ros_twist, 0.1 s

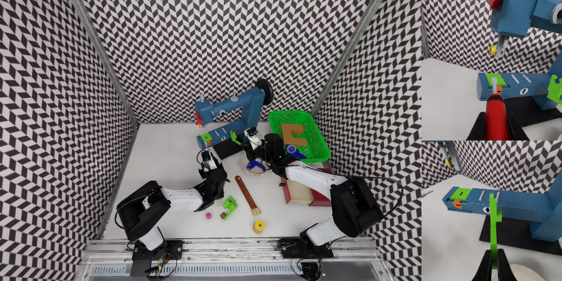R 406 -80 191, 71 56 -42, 62 -79 0, 9. L 339 89 203, 98 17 -8, 18 -96 20, 22. Camera -120 72 884, 63 1 -78, -1 -100 -2

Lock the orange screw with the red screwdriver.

right_twist: {linear: {x: 0.000, y: 0.000, z: 0.000}, angular: {x: 0.00, y: 0.00, z: 0.00}}
right_gripper: {position: 0.000}
left_twist: {linear: {x: 0.027, y: 0.084, z: 0.005}, angular: {x: -0.47, y: 0.23, z: -0.40}}
left_gripper: {position: 0.000}
